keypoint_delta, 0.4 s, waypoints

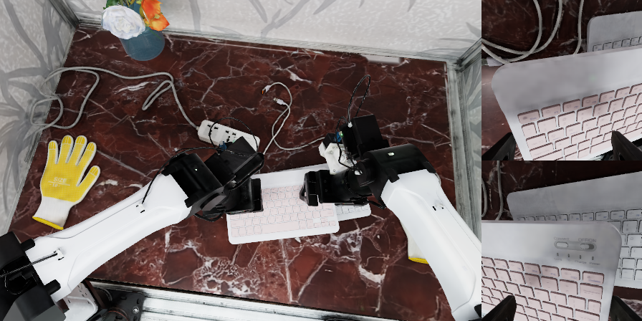R 179 676 129, -28 96 -1, 96 28 4, 80. L 2 675 110, 32 95 -3, 95 -31 8, 80. Camera 777, 0 96 30, 100 0 0

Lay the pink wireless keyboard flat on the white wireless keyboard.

R527495512479476482459500497 L563487516519478525537499526
